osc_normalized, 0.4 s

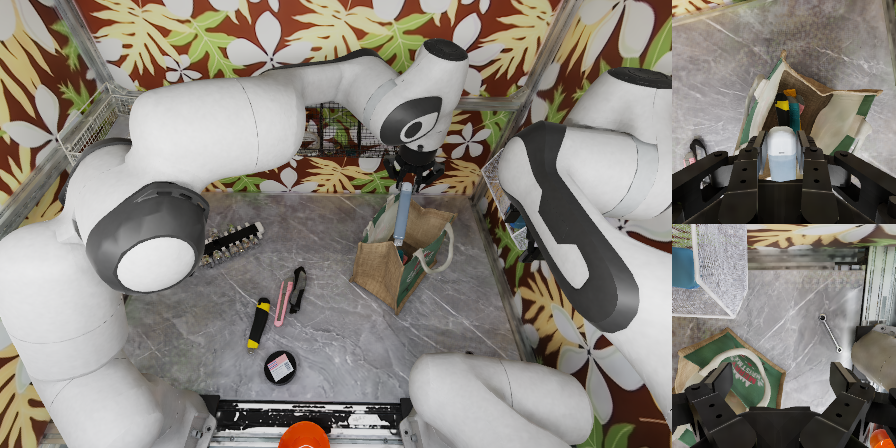R 270 -411 381, 4 -2 -100, -100 0 -4, 85. L 445 -226 352, 14 -2 -99, -23 -97 -2, 25. Camera -114 -61 887, 63 0 -77, 2 -100 1

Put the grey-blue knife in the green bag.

[0.000, 0.000, 0.000, 0.000, 0.000, 0.000, -1.00, 0.035, -0.115, 0.012, -0.007, -0.007, -0.004, 1.00]
